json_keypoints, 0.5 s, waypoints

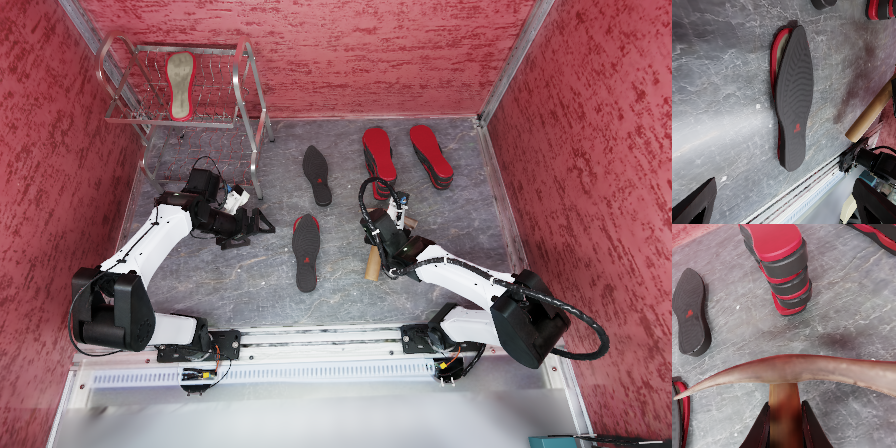R 286 -173 101, 74 -2 -67, -23 -95 -23, 22. L 249 154 130, 7 -64 -76, 2 -76 64, 94. Camera -148 -24 955, 46 -2 -89, -4 -100 1
{"right": {"points": [196.3, -171.0, 181.5, 290.4, -153.0, 106.2, 280.9, -193.0, 96.5]}, "left": {"points": [240.8, 231.3, 221.2, 250.1, 110.6, 166.4, 247.6, 198.1, 92.7]}}

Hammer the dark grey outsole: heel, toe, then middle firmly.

{"right": {"points": [248.7, -258.9, 165.2, 313.3, -259.8, 63.5, 308.6, -281.5, 63.2]}, "left": {"points": [219.0, 97.1, 239.6, 244.5, 26.7, 129.6, 240.7, 140.8, 115.8]}}
